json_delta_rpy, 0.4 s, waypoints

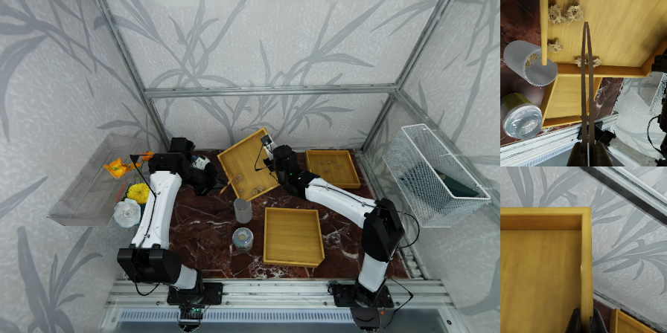R 470 1 295, 97 14 -22, 23 -86 47, 9. L 288 191 297, 24 -65 -72, 30 -65 69, 8. Camera -125 69 888, 64 4 -76, 2 -100 -3

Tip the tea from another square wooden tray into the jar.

{"right": {"position": {"x": -5.4, "y": -11.2, "z": 17.2}, "rotation": {"roll": -0.1, "pitch": -2.1, "yaw": -1.4}, "grip": 0.00}, "left": {"position": {"x": -0.1, "y": 0.0, "z": 0.0}, "rotation": {"roll": 0.0, "pitch": 0.2, "yaw": -0.1}, "grip": 0.00}}
